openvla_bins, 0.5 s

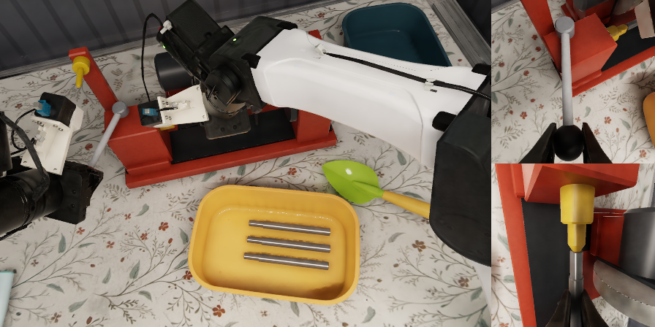R -50 -86 634, -20 6 98, -21 -98 2, 12. L -227 17 554, 21 -18 96, 96 21 -17, 28. Camera 625, -8 -47 -88

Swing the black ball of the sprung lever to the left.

129 128 128 128 128 128 0 136 129 127 126 120 113 58
